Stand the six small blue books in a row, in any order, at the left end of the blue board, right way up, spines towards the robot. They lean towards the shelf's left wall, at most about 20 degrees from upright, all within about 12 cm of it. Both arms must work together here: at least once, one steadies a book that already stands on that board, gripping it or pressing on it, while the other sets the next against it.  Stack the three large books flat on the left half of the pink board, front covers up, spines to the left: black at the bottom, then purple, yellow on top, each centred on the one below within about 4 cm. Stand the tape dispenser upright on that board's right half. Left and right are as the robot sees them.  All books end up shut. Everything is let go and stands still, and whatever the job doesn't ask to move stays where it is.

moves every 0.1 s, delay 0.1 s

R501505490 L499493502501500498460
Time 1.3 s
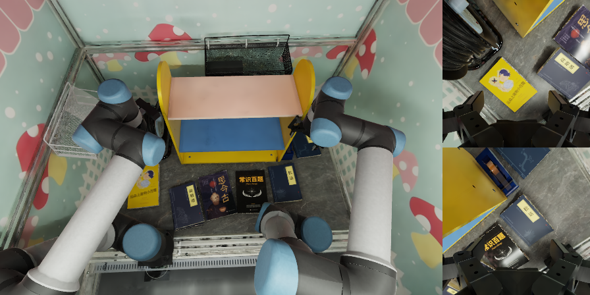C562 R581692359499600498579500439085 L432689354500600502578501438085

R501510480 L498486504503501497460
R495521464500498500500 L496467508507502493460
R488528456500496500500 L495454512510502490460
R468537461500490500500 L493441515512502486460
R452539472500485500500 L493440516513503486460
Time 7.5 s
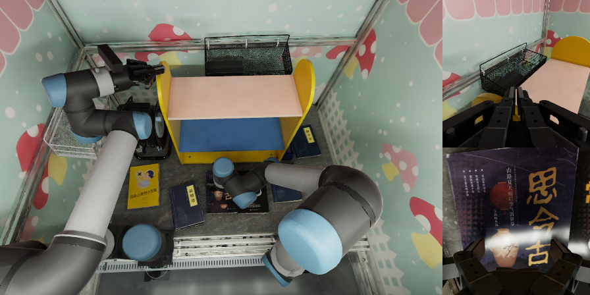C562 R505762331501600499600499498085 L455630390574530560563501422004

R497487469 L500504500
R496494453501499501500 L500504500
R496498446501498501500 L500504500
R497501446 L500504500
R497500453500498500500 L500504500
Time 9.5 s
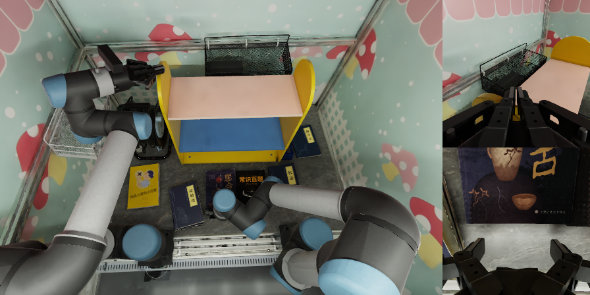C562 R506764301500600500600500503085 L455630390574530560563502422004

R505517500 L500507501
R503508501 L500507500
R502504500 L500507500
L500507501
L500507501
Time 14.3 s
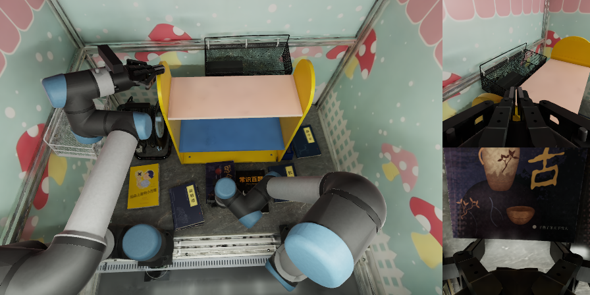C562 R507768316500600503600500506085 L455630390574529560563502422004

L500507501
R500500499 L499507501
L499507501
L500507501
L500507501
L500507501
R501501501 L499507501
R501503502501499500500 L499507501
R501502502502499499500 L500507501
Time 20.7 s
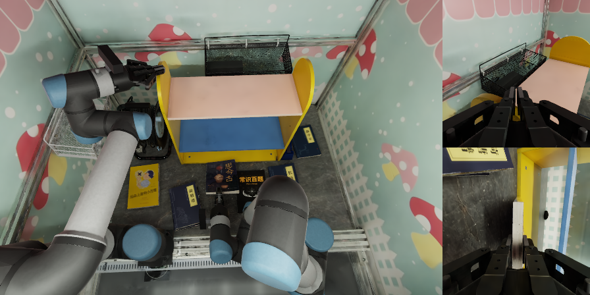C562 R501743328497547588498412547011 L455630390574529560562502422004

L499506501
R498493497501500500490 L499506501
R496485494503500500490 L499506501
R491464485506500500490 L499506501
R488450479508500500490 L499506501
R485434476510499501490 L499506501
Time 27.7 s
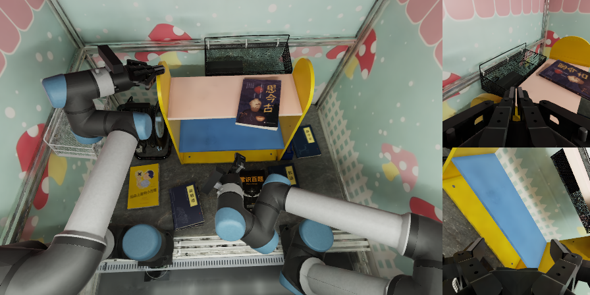C562 R512690335505558582556431545085 L455630390574529560562502422004

R517541496478530530500 L499506501
R521541499479534527500 L499506501
R529541504481538522500 L499506501
R533541506481541520500 L499506501
R537541508481543518500 L499506501
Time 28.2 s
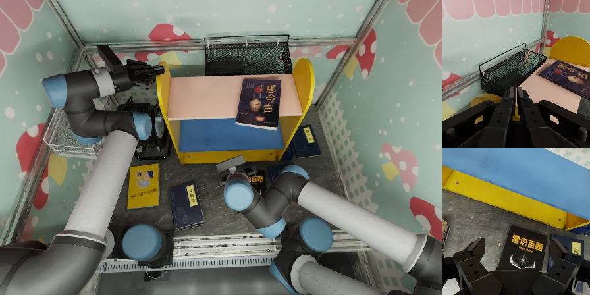C562 R521709335509584553595477521085 L455630390574529560562502422004

R537541509480543517500 L499506501
R538541509480543516500 L499506501
R538541509481543515500 L499506501
R542540509484543513500 L499506501
R545539509487543510500 L499506501
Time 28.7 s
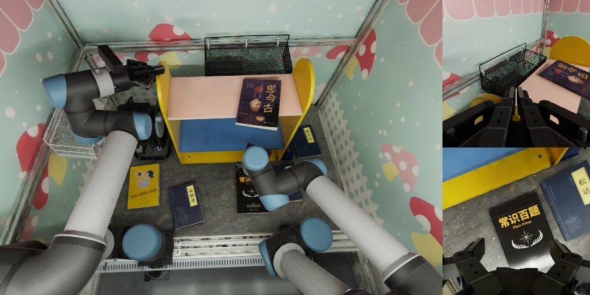C562 R539728340509599514588499453085 L455630390574529560562502422004

R552537509492543506500 L499506501
R556536509495543503500 L499506501
R564534510500542498500 L499506501
R568533510502542494500 L499506501
R565529509503538491500 L499506501
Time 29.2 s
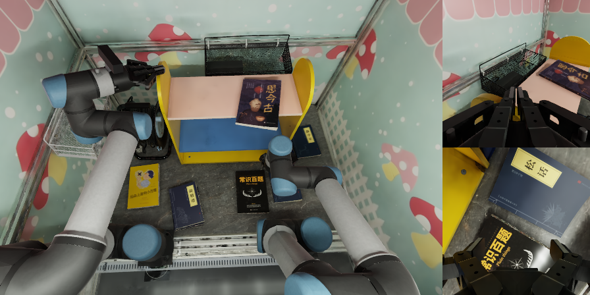C562 R565743346511599503541498409085 L455630390574529560562502422004

R559527507503535492500 L499506501
R541519505502524494500 L499506501
R528514502502517496500 L499506501
R511506501500507498500 L499506501
R505504499500504500500 L499506501
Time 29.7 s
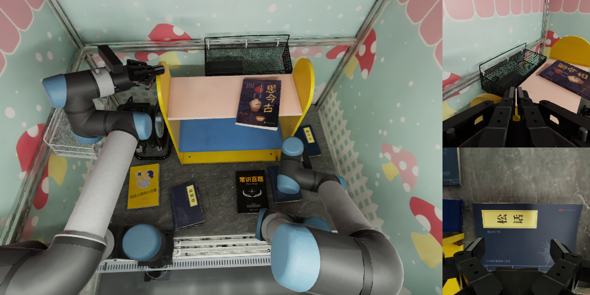C562 R583751349521598501506500400085 L455630390574529560562502422004

L499506501
L499506501
L499506501
L499506501
L499506501
L499506501
R506502499 L499506501
R513503498500499499500 L499506501
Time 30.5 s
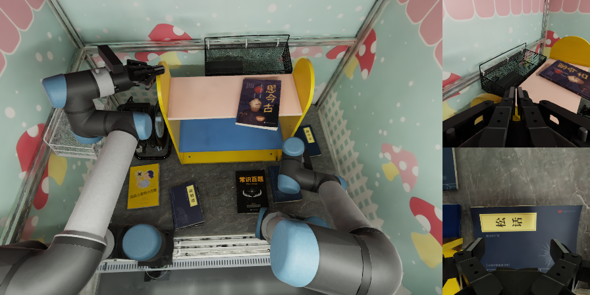C562 R583752349520598501505500400085 L455630390574529560562502422004

R529506496 L499506501
R540509495500498499500 L499506501
R547512494500498499500 L499506501
R545514494500497499500 L499506501
R532520495 L499506501
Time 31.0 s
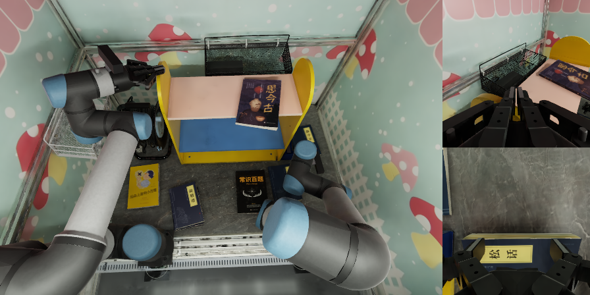C562 R600756347522598501508500400085 L455630390574529560562502422004

R519525497 L499506501
R505527499 L499506501
R499525499 L499506501
R491518499 L499506501
R487511499 L499506501
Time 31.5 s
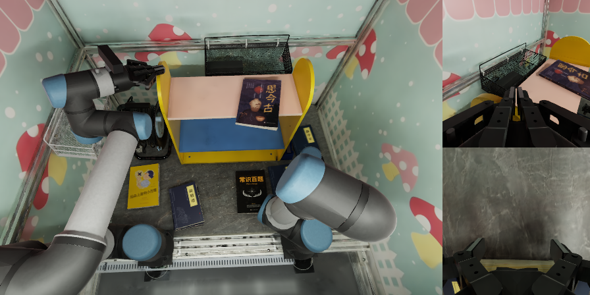C562 R603766347522598501508500400085 L455630390574529560562502422004

R478504499 L499506501
R471503498 L499506501
R464501498 L499506501
R462501498 L499506501
R461500498500501499500 L499506501
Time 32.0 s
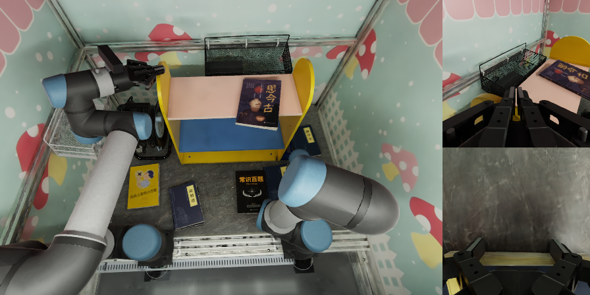C562 R592768346522598501508499400085 L455630390574529560562502422004

R462500498 L499506501
R462499499 L499506501
R462499499 L499506501
R465499499 L499506501
R469500499 L499506501
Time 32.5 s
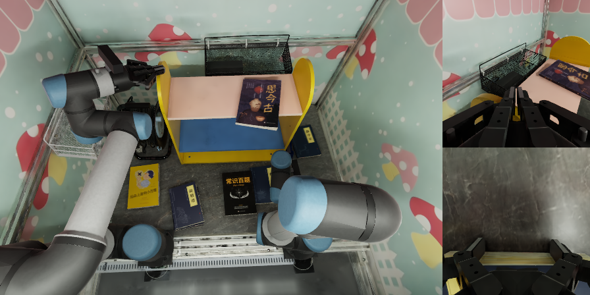C562 R575768344523597501507499400085 L455630390574529560562502422004

R478500500 L499506501
R485500500 L499506501
R494495500 L499506501
R498490500 L499506501
R499479500 L499506501
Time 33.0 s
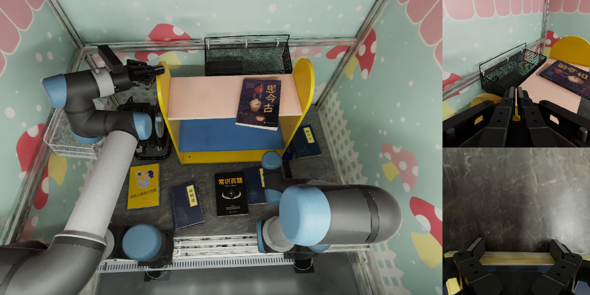C562 R568767343523597501507499400085 L455630390574529560562502422004

R498472499500498501500 L499506501
R486474490499488502500 L499506501
R475481482498479503500 L499506501
R459492470497467504500 L499506501
R452497465496462504500 L499506501
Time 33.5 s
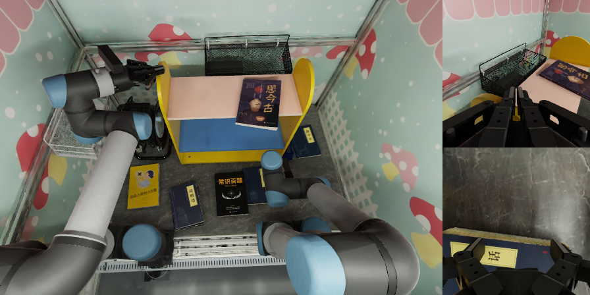C562 R560757337520598503528497404085 L455630390574529560562502422004

R447502459496458505500 L499506501
R447501459496458505500 L499506501
R447501459495458505500 L499506501
R446501459495457505500 L499506501
R447502459495458505500 L499506501
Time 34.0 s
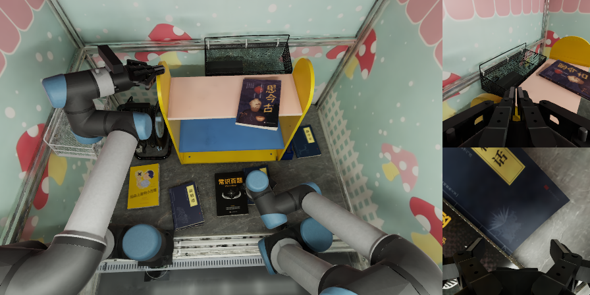C562 R537758318510599505581495442085 L455630390574529560562502422004

R447502459495458505500 L499506501
R451501463496462504500 L499506501
R456501467496465504500 L499506501
R469500477497475503500 L499506501
R479500485498483502500 L499506501
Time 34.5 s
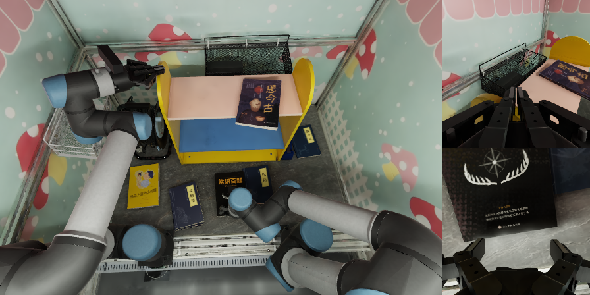C562 R519759302502600501600498491085 L455630390574529560562502422004

R490500494500493501500 L499506501
R495500497500497501500 L499506501
L499506501
L499506501
L499506501
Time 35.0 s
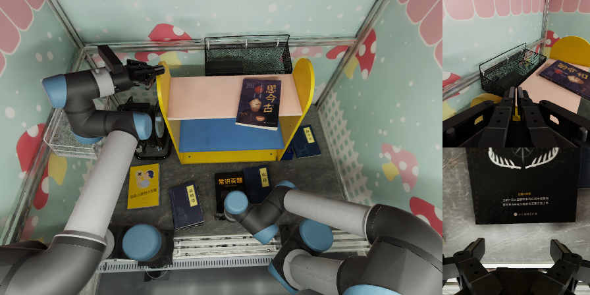C562 R515759299500600500600500502085 L455630390574529560562502422004

L499506501
L499506501
L499506501
R501503500 L499506501
R502507500500499500500 L499506501
R505516499500497500500 L499506501
R508522498500495500500 L499506501
R508522502500496500500 L499506501
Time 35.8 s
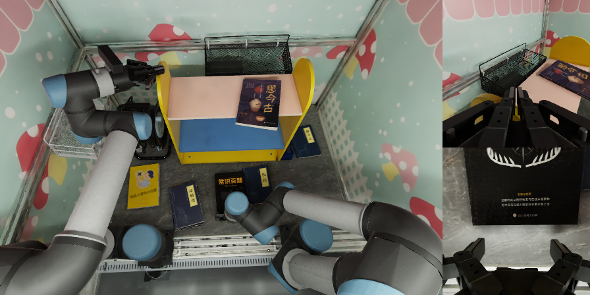C562 R516763299500600500600500504085 L455630390574529560562502422004

R505516506 L499506501
R501509515 L499506501
R500506521501500499500 L499506501
R499503529 L499506501
R498503532502501500500 L499506501
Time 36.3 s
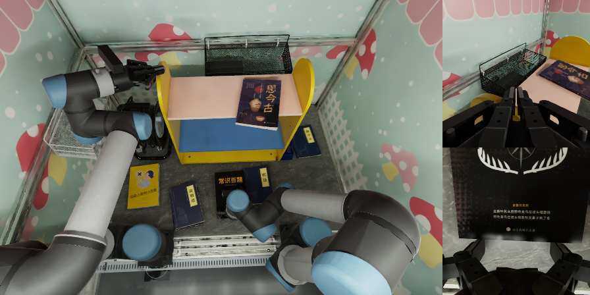C562 R517768305500600501600500507085 L455630390574529560562502422004

R498502531 L499506501
R499502527502501500500 L499506501
R500501519 L499506501
R500501512 L499506501
R500501506 L499506501
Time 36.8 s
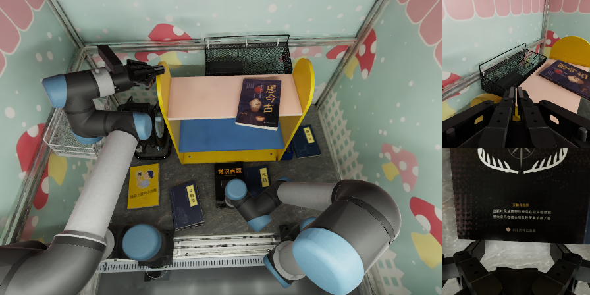C562 R516769316500600503600500506085 L455630390574529560562502422004

R500501504 L499506501
R500500503 L499506501
R500500502 L499506501
L499506501
L499506501
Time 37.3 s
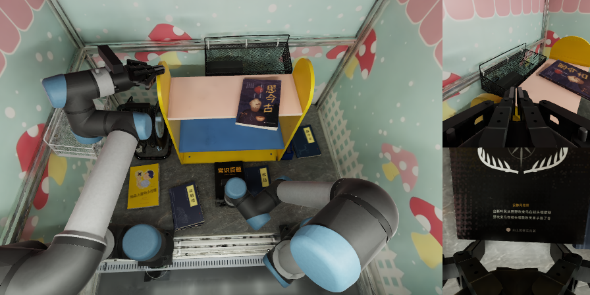C562 R516769318500600503600500506085 L455630390574529560562502422004

L499506501
L499506501
L499506501
L499506501
R500500501 L499506501
R500500502 L499506501
R500500502 L499506501
L499506501
L499506501
L499506501
L499506501
L499506501
L499506501
L499506501
R500500502 L499506501
R500501502 L499506501
R500499502503499500500 L499506501
R500498502505499500500 L500506501
R500495501506498500500 L500506501
R500494501506499499500 L499506501
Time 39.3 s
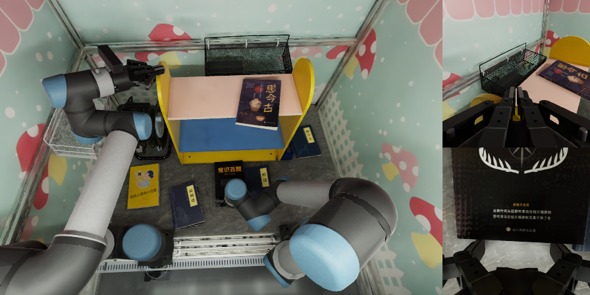C562 R516769318500600507600499507085 L455630390574530560562502422004

R500492501506498498500 L499506501
R500491501505498497500 L499506501
R500489500506497497500 L499506501
R500488501507498497500 L499506501
R500489502510499497500 L499506501
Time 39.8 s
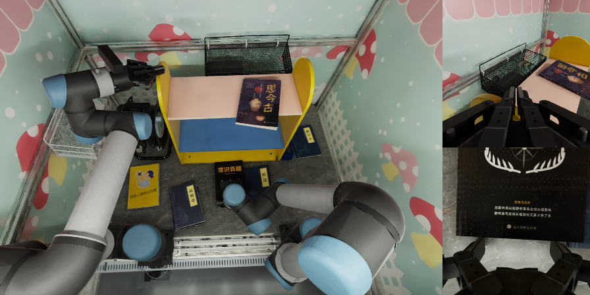C562 R517765318504599516599494510085 L455630390574529560562502422004

R500491503511500496500 L499506501
R499491504514501495500 L499506501
R499492505515502495500 L499506501
R499493506517503495500 L499506501
R500494506518502496500 L499506501
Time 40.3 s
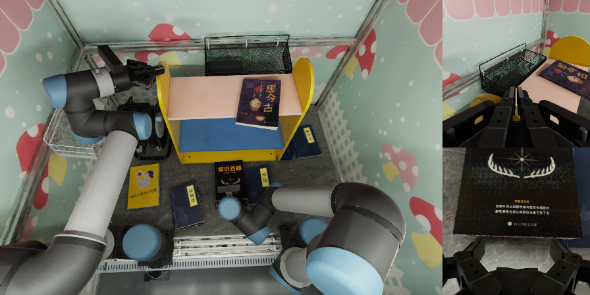C562 R517762319511593535599486506085 L455630390574529560562502422004

R500495505519502497500 L499506501
R499495504518502499500 L500506501
R499497504518502499500 L499506501
R500497504519502499500 L499506501
R501498504520502498500 L499506501
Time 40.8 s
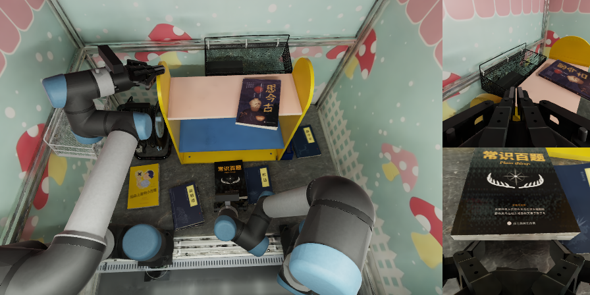C562 R516760321514579560599483499085 L455630390574529560562502422004

R501498503520502498500 L500506501
R501499502520502497500 L500506501
R500499502519502498500 L499506501
R500498501517504497500 L499506501
R500497500515505497500 L499506501
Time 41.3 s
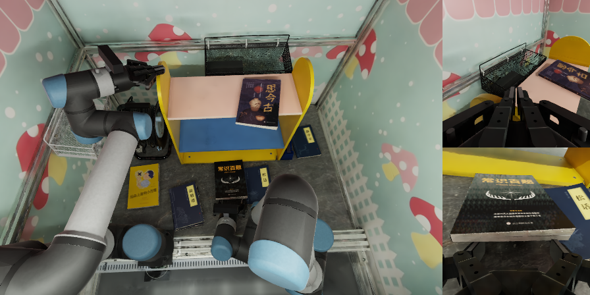C562 R517760323518559579598482491085 L455630390574530560562501422004

R501494499511505493500 L499506501
R502492499508503489500 L499506501
R504489500500499480500 L499506501
R505487501494497474500 L499506501
R503486506491486469500 L499506501
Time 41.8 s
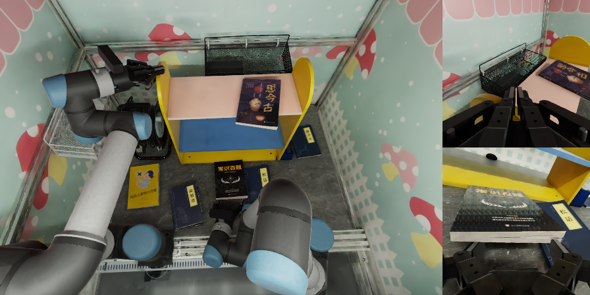C562 R518756323532544584591461486085 L455630390574530560562502422004

R499487511492477468500 L499506501
R494491511492470468488 L499506501
R495494506495480478488 L499506501
R492496504494478477489 L499506501
R491498503494477476482 L499506501
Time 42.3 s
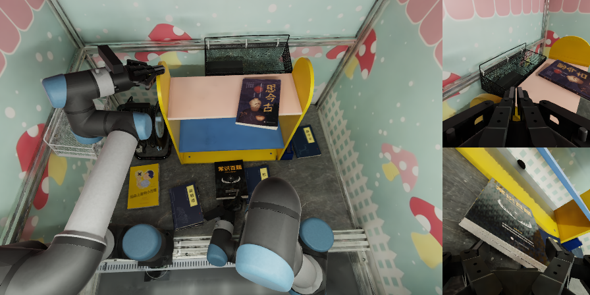C562 R516752326521540589568428516073 L455630390574530560562502422004

R491499503494479477482 L499506501
R491501501494478475483 L499506501
R492502501493478475483 L499506501
R491505500492472470486 L499506501
R494505500493477476477 L499506501
